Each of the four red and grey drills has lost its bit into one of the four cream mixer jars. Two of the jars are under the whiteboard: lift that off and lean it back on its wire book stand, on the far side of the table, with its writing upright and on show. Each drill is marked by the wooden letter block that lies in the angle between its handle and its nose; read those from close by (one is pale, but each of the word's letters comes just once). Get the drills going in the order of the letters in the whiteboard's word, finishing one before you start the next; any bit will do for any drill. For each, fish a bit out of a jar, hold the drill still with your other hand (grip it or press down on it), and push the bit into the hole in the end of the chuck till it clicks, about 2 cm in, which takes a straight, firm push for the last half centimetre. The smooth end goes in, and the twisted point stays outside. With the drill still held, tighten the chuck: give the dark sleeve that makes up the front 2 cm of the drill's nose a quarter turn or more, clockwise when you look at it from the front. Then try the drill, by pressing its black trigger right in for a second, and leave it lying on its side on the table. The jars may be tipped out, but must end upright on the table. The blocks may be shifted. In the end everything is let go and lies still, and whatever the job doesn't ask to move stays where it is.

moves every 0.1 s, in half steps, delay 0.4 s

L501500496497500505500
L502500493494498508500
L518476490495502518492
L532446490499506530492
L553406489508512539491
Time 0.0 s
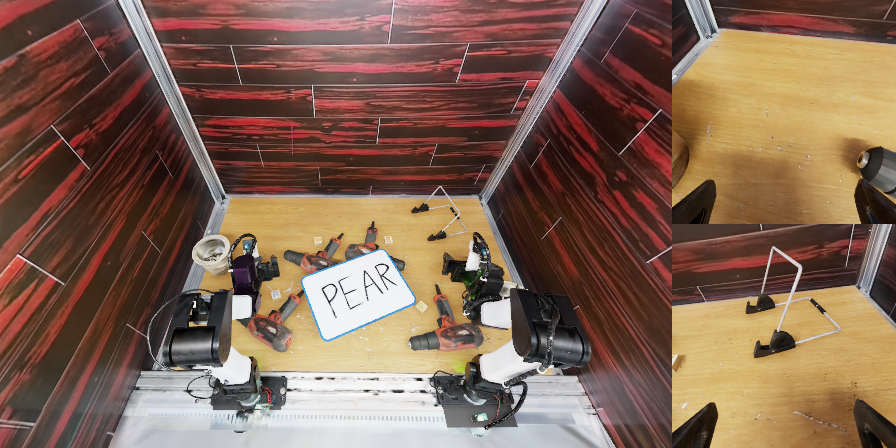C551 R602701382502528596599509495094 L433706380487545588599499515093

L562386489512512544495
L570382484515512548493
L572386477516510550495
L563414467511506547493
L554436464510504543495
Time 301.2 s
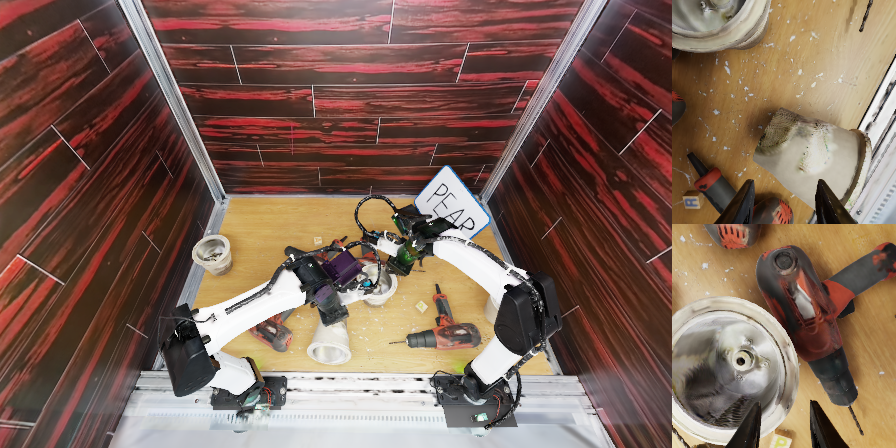C551 R540692362469593518550500586034 L501685324522597514536506407040

R485504511506500498500 L447514454518438496500
R488508516506502498500 L449522459518436496500
R488512521508502498500 L449526466519436494500
R486520521508500498500 L450532474521436493500
R485526519506500498500 L451536478523436493500
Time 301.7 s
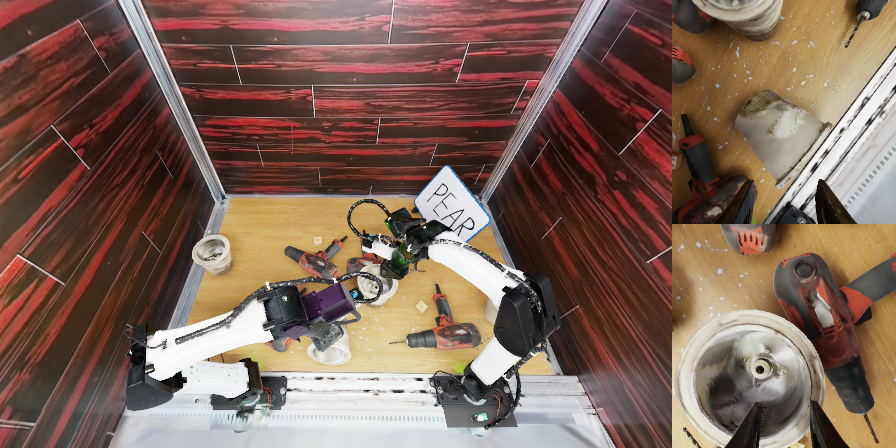C551 R536692359468593517550501587034 L496677311526592529558510419040

R487532519 L457538489525438492500
R486534517 L463540495527440491500
R486532517 L466546507529442493500
R486530517506500498500 L471552514531444492500
R486534515 L469556522532446494500
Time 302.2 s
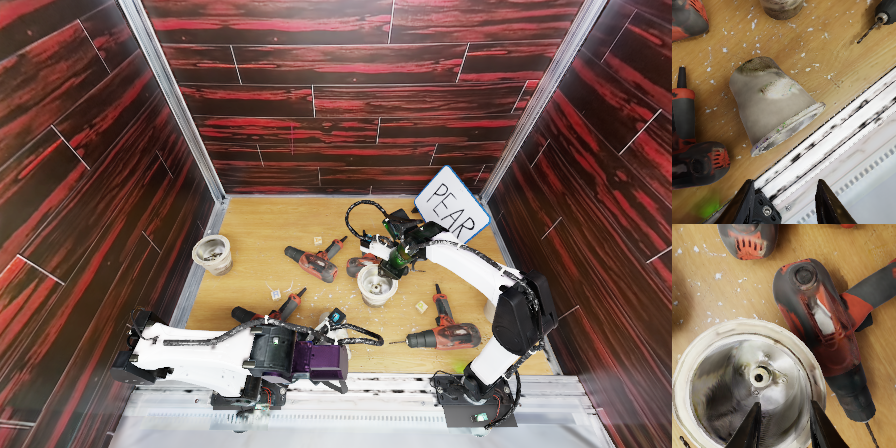C551 R535694360468593518550501587034 L491680300523588541577510437040

R489540512 L471552528532450496500
R490540507 L477536526528462497500
R490542501496500495500 L481530525527472498500
R492544496494498494500 L481526525523478499500
R493546492491498492500 L479528526522482503500
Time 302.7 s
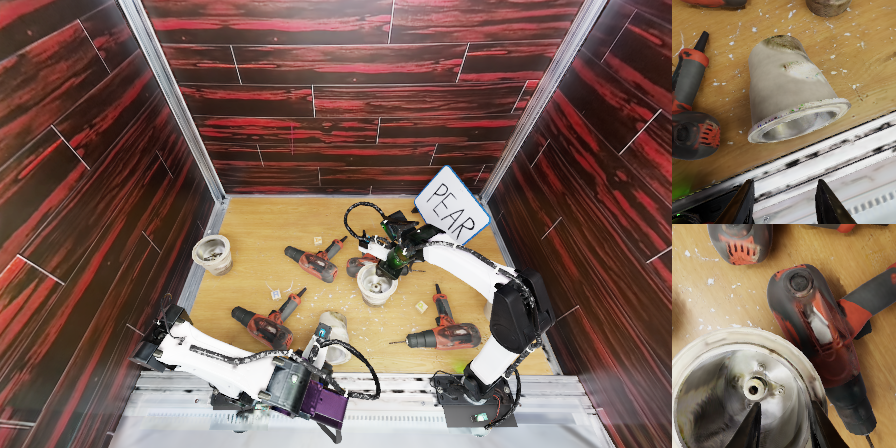C551 R534696363467592520550499586034 L488690296512581557594510466040

R494546489491498492500 L480526523521484506500
R496548487489498493500 L482520523519488507500
R497546484489498491500 L479518521520492510500
R498548480487496492500 L476518522519494513500
R498548480487496492500 L472520524519496515500
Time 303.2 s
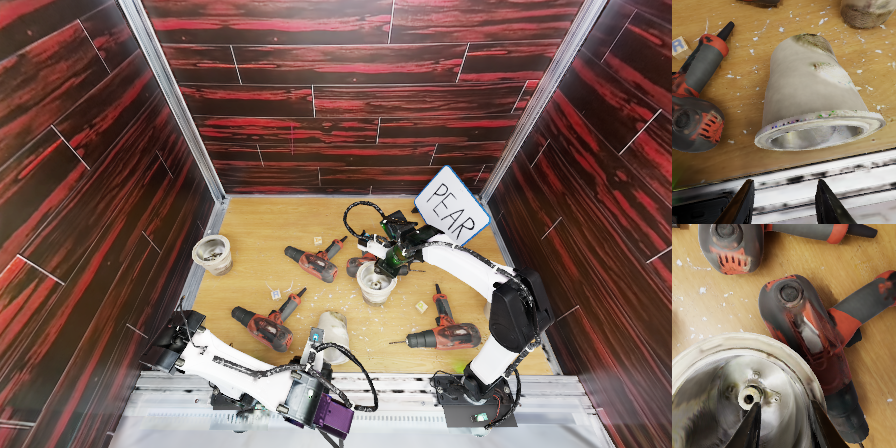C551 R533697365466591524551496586034 L486696297505576564598508483040

R498548480487496492500 L474516523519496515500
R498548480487496492500 L477510520517498514500
R499548477486496490500 L481504519516500512500
R500546475484496490500 L481502519514502512500
R500546475484496490500 L479502519514502512500
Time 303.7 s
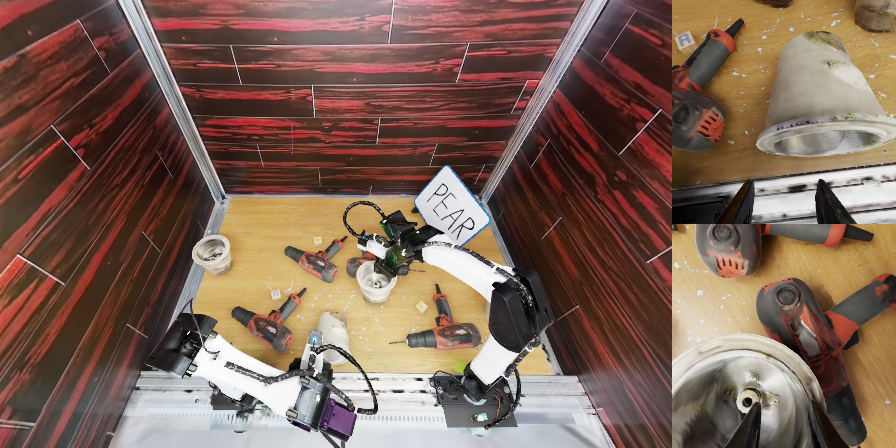C551 R532697366466591525551495586034 L486699298500574567599509489040

R500546475484496490500 L479502519514502512500
R500546475484496490500 L482502516512502513500
R500546475484496490500 L487500511509500510500
R500546475484496490500 L490498507504500507500
R502546474482498491500 L491498505
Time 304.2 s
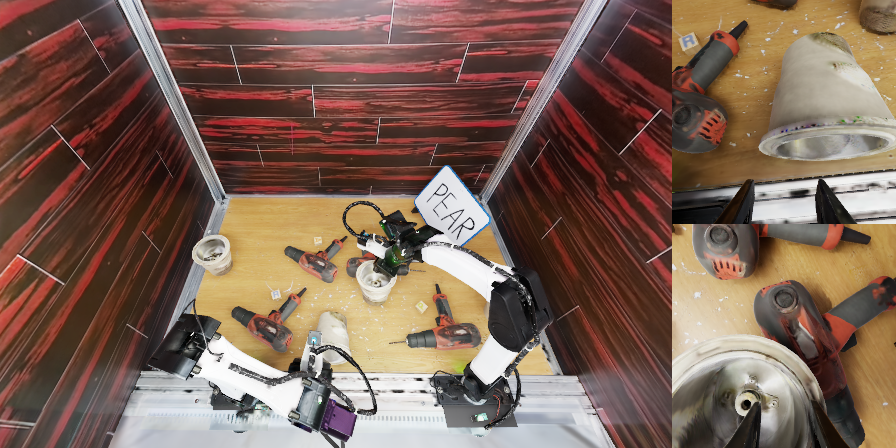C551 R532697366466590526551494586034 L485700299499573569599510491040

R500546475483496493500 L494498502
R500546475483496493500
R500546475483496493500
R500546475483496493500
R500546475482496491500
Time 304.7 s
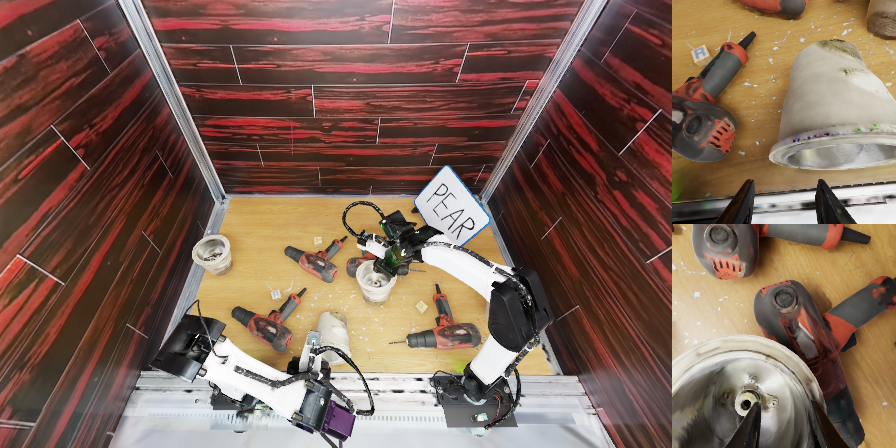C551 R532697366466590526551494586034 L483700301497569572599514491040

R500546475482496491500
R500500500500500500500 L500500500
L500500500500500500500
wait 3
R500500500
hold
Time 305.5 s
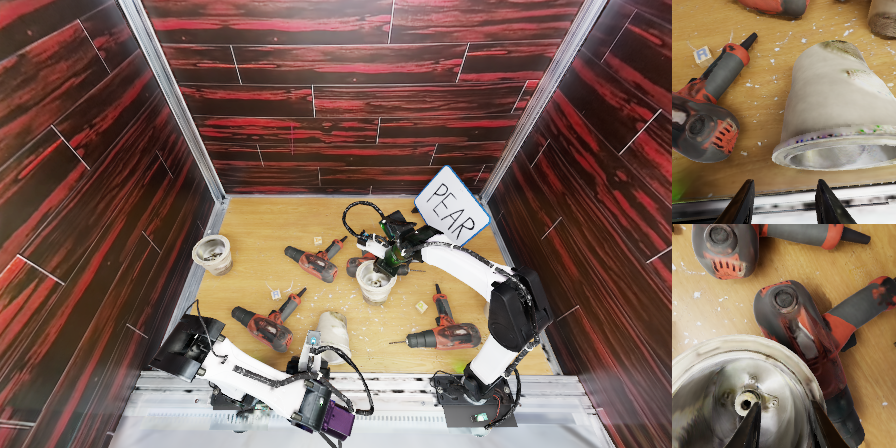C551 R532697366466590526551494586034 L483700301496569572598515491040

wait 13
R502500499
R505502496497498499500 L502500499
R511500496495498497500 L503502501
R518498498492498496500 L501504504499502498500
R524496503492498496500 L502506506
R528494508492498496500 L501510510
R531490513494498495500 L504508511499502496500
R531486517496498495500 L506506511
R528484521 L507504508
R524480522503502497500 L506504506501502496500
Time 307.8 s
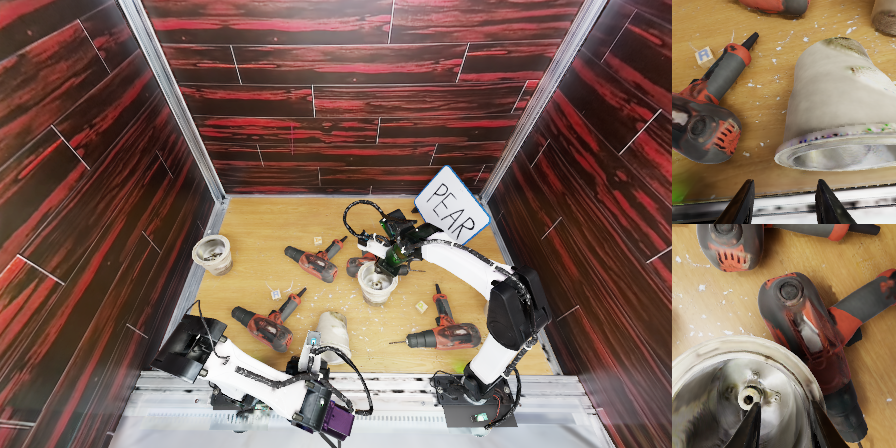C551 R533697365467592521550498586034 L482701301495569573598517490040

R515480520506500498500 L508502506
R507478521509500501500 L508500504
R503480522511500503500 L510500505500502494500
R501482523513500502500 L512502505500502494500
R496488527514500504500 L514506510500504494500
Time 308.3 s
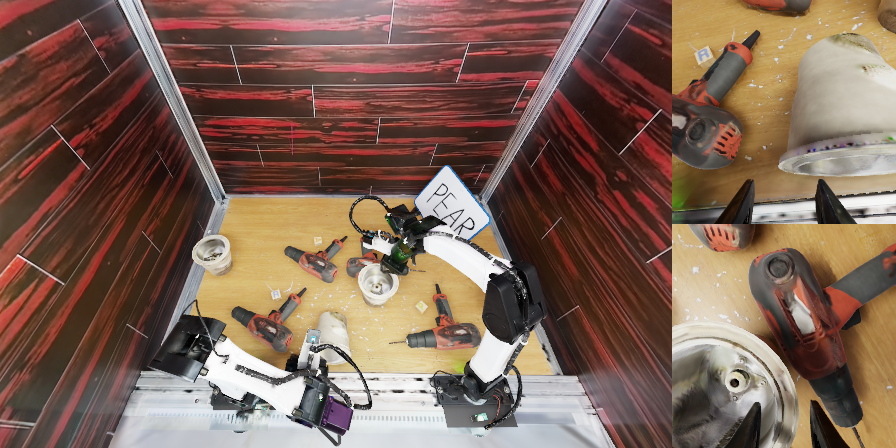C551 R538697366470594515550502586034 L481702302494569572598519490040

R495496529514500504500 L515510514499504492500
R491506530514500504500 L513516521500504494500
R488512529514500504500 L515516520499502492500
R491508526514500504500 L516510516501504491500
R493506525511502503500 L517508514501504491500
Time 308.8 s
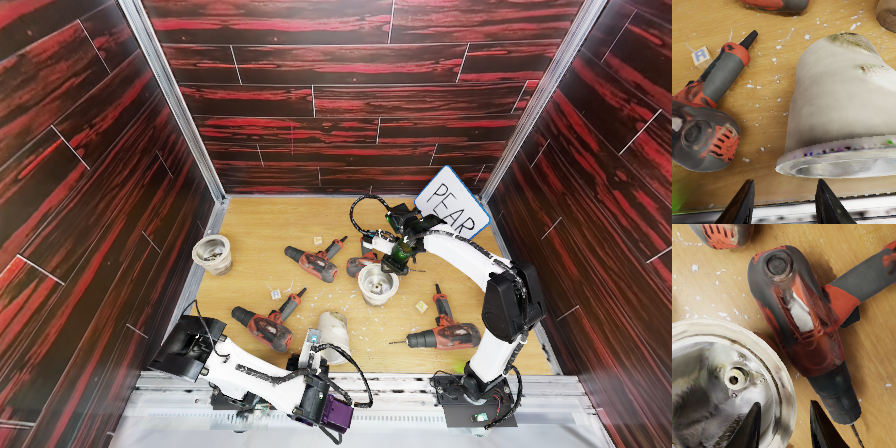C551 R538697366471595514550503586034 L482703303495569572598519489040

R494502527514502504500 L514506512501502491500
R491504526511502503500 L513508515501500491500
R493504525513502502500 L512506513501502491500
R493506525511502503500 L511506513501502491500
R493506523513502502500 L506504513502500493500
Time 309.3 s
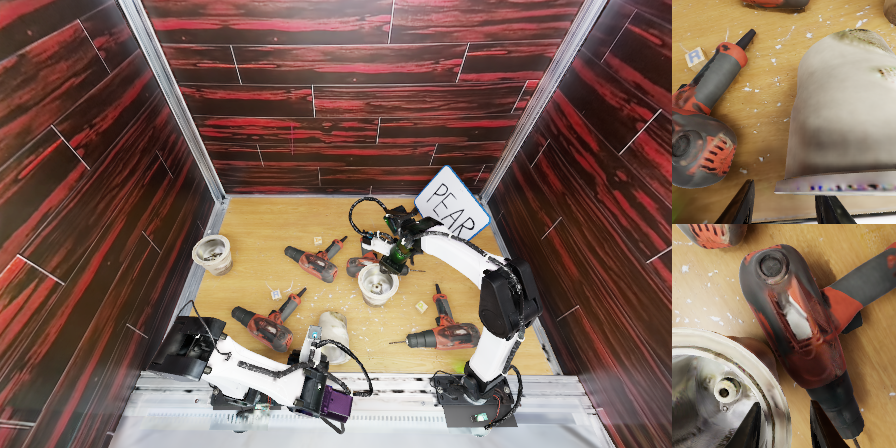C551 R538701367470594514550503586034 L481706306495569572597519489040

R495504523513502502500 L507502510502500493500
R495502525513502500500 L511498507502500493500
R499498523513502500500 L510496505501500491500
R499496523513502500500 L510496505501500491500
R499494523513502500500 L510496505501500491500
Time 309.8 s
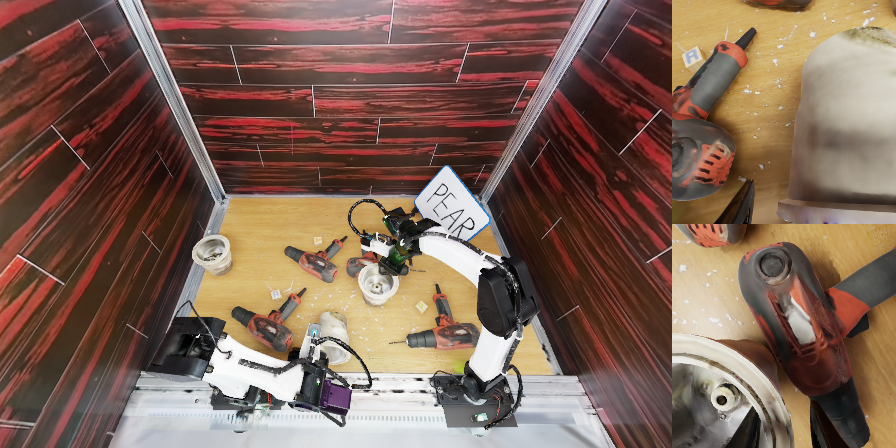C551 R537703367470594514550503587034 L481708308494569572598519489040

R501494523513502500500 L510496505502500493500
R501494523513502500500 L509496503500500494500
R500494519511502501500 L508498504
R500494515508502499500 L505498503
R501494508
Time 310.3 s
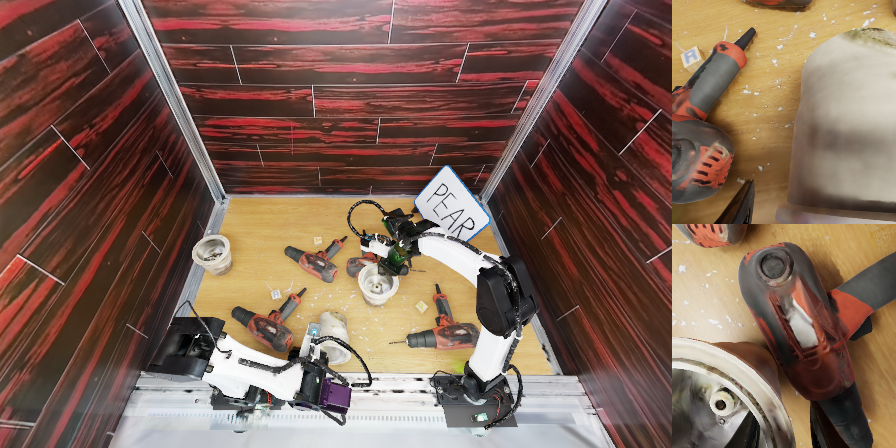C551 R537703367470594514549504587034 L481709309494569572598519489040

R502494506
R501494502
R500494500
R500494500
R500494500
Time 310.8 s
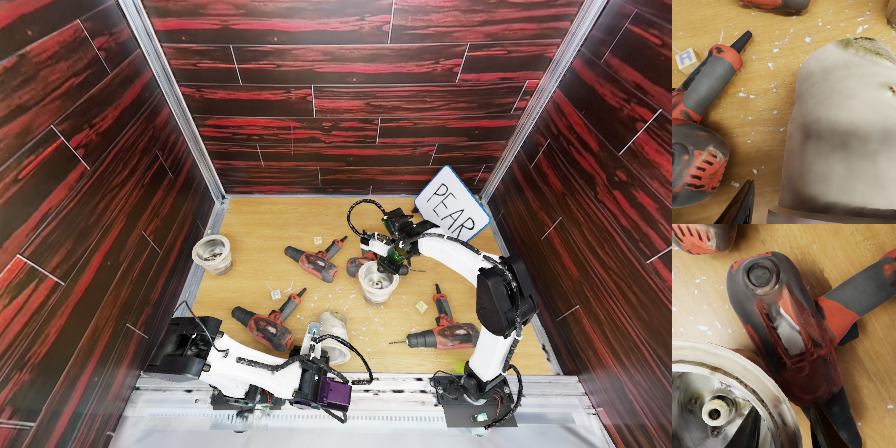C551 R536704370470594518550499587034 L482708309497569572598516489040

R500494500
R500494500
R500494500
R500494500
R500494500
R500494500
R500494500501500502466 L499500498500500500460
R500494500501500502466 L499500498500500500460
R499496503503500501478 L502500499502500499479
R497498505503500501479 L501500497500500500481
R497498505503500501479 L501500497500500500481
R497498505503500501479 L502500499500500500481
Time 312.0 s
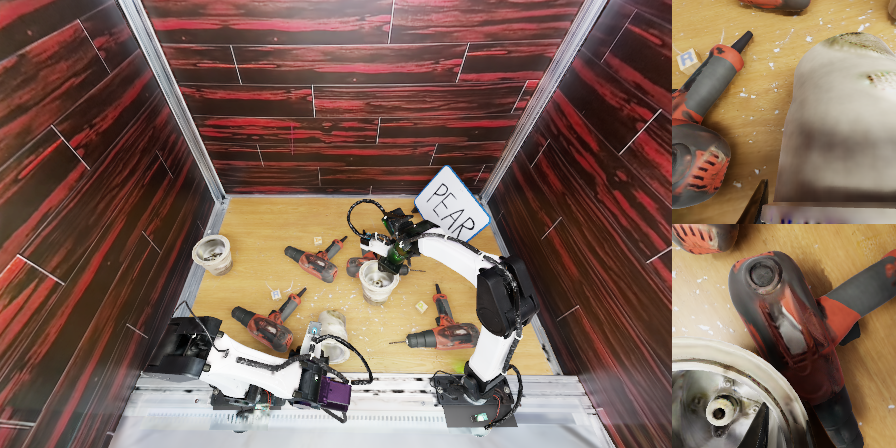C551 R536703369470594517550500587022 L482708309496569572598516489020

R497498505
R497498505
R497498505
R497498505
R497498505
R497498505
R497498505
R497498505
R497498505
R497498505
R497498505
R497498505
R497498505
R497498505
R497498505
R499498503 L495500497497498503490
R500496500500500500490 L490498495494496506490
R502488499 L486486494485488507490
R503480497 L482474491475478508490
R503468497 L483462493470470505490
R505458496 L482452495468468506490
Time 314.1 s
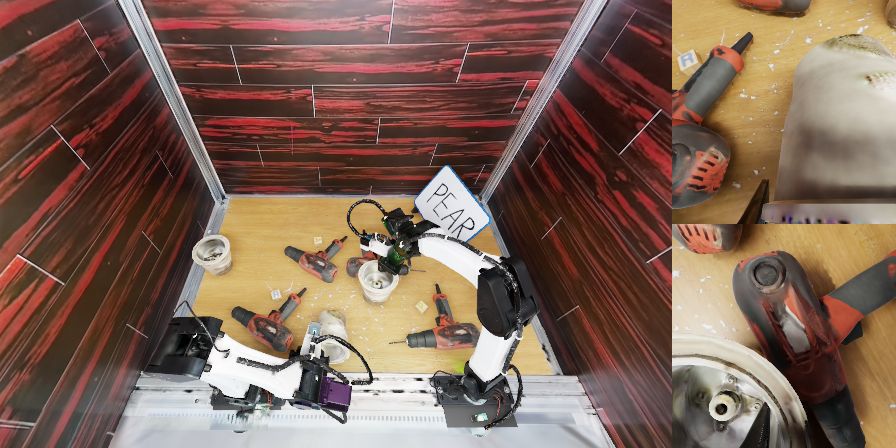C551 R536703369469594517550500587021 L482708309496569573598517489020

R505446496 L483448499469466501490
R506440494 L485448500471464501490
R507436489497500499490 L485452500470466499490
R508438485 L485454499470466499490
R510440480494500500490 L485456500470466497490
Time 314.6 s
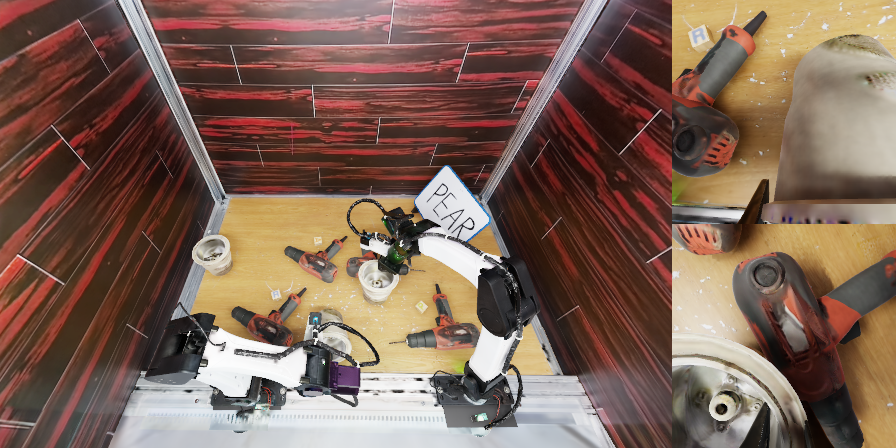C551 R536702369470594518550500587021 L482703308485580558599517502020

R512444477491500499490 L487458500471466495490
R512446473491500499490 L489458499470466493490
R516448470489500499490 L491460499470466491490
R518454465487500498490 L493462498471466488490
R520458458484500495490 L493462498471468488490
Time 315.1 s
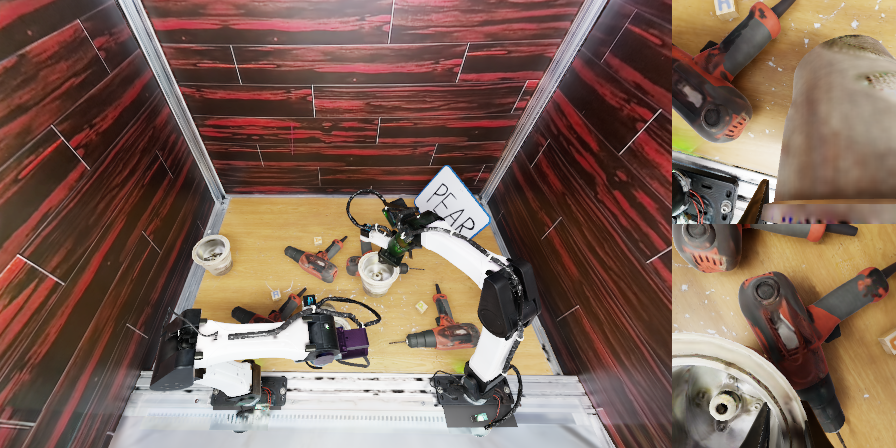C551 R536694372470593521550497587021 L483695310478590539597515520020

R520464452479498494490 L495464497470468486490
R521466447477498495490 L497464499472466484490
R521468447477498495490 L497466499473466481490
R521470447477498493490 L499468498472468479490
R520474450477498495490 L499468498474468477490
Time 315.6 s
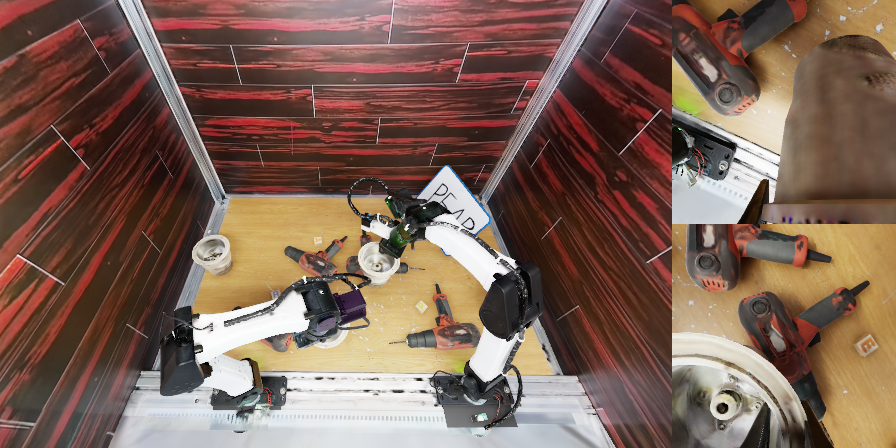C551 R535685375468591526551493586021 L483688312479596516590513541020

R518478452477498495490 L502468499475466474490
R518492452477498495490 L504470501477466474490
R517500455477498495490 L506470500478466471490
R515508455477498493490 L509470501480466469490
R515510455477498495490 L509468501481466466490
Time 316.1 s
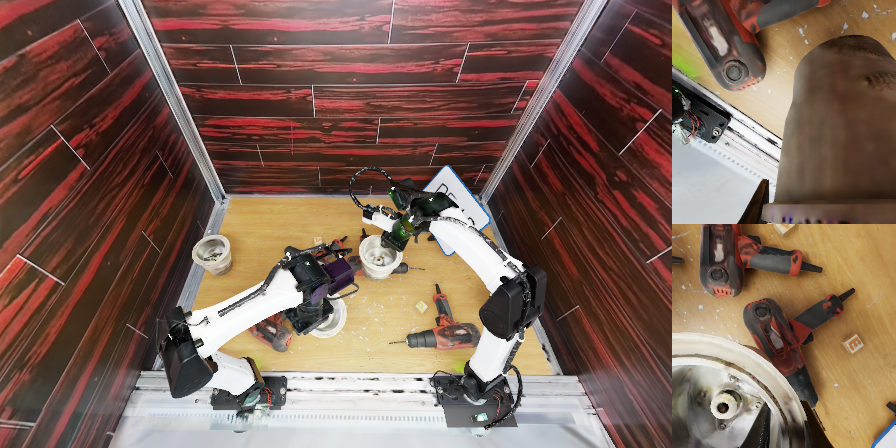C551 R536675375468590528551492586021 L482683315491599495578511561020

R514510458477498495490 L509466503483466466490
R514514458477498495490 L511464503486464462490
R514514458477498495490 L511464503487464460490
R514514458477498495490 L514464504491464459490
R512512458477498495490 L514468504493464458490
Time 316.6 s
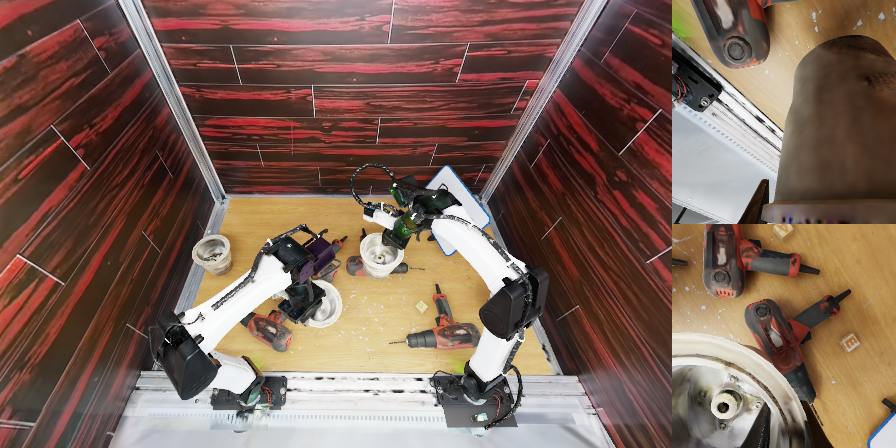C551 R536673374468590528551492585021 L481680318507598482564510577020

R509512463480496496490 L516476505493464458490
R507512468482498497490 L517480501493474466490
R505516477486498496490 L516480503495476466490
R503514484491498497490 L516480505497474465490
R502510493495500497490 L509484503500474466490
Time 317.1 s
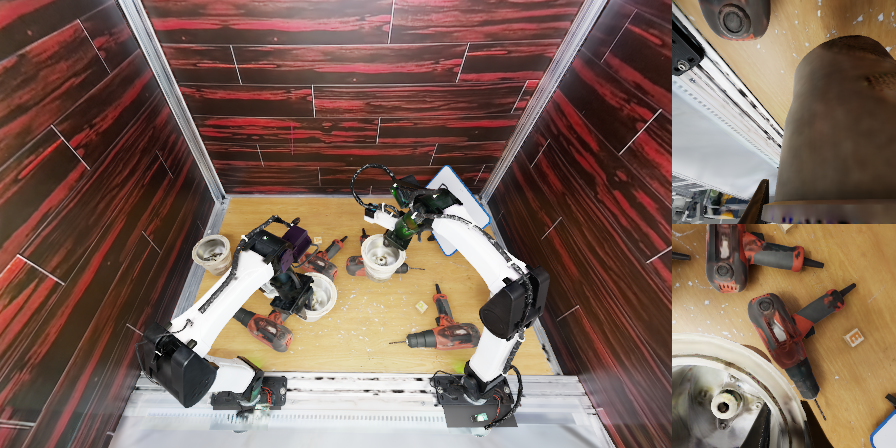C551 R537673372468592525551494586021 L480676321530593479545505589020

R501508497 L507484502501478470490
R500504500 L513482500503486476490
L515484500502492480490
R500504500 L516484499503496484490
R500504500 L516486497504498486490
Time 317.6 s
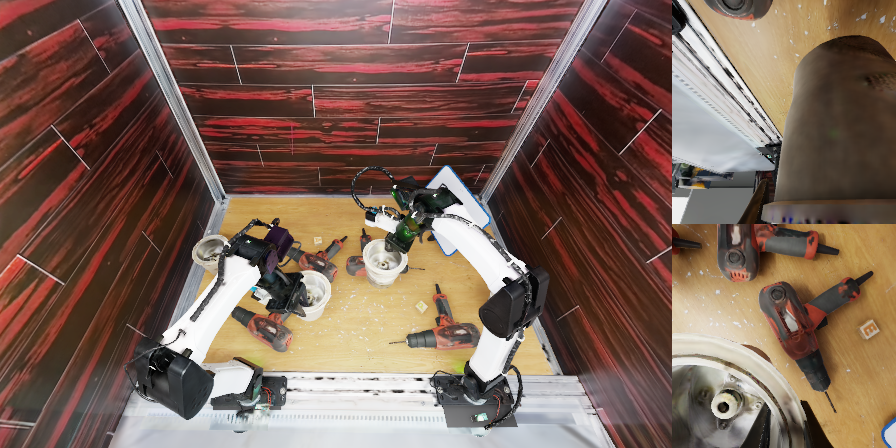C551 R538674369469593519550499586021 L479676322544588482530504595020

R500504500 L514486498504498486490
R500504500 L513486496504498486490
L511486496503500489490
L508490499501500491490
L504496501
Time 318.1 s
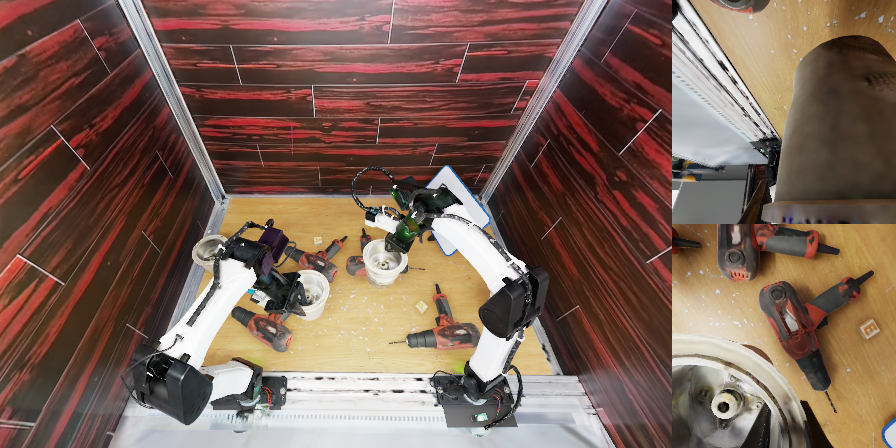C551 R538674369469593519550499586021 L479676322548586484525504597020

hold
hold
hold
hold
hold
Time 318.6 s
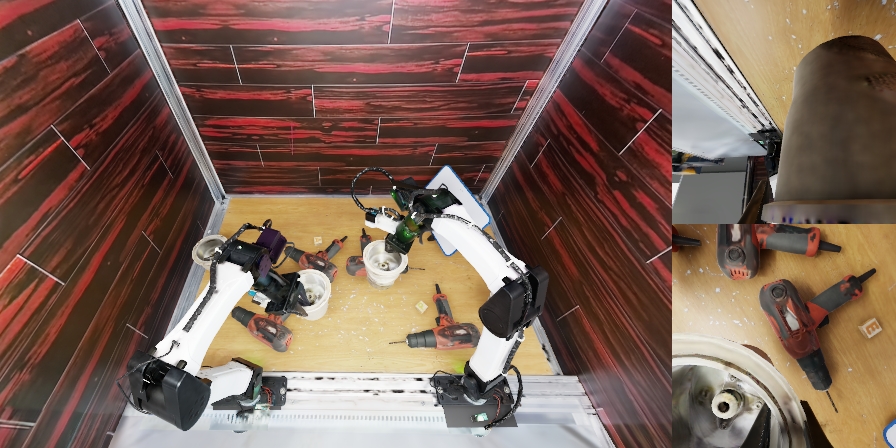C551 R538674369470593518550499586021 L480674322554583485524501597020

hold
R503500503 L497502503501498502490
R504502507502504499490 L494502508501494502490
R515508514500510500490 L477502520500484500490
R526512521500516500490 L462502533502472499490
R539508530500524500490 L444502541503462501490
R545502536500528500490 L436500543503458501490
R546498538502530499490 L430498543501454502490
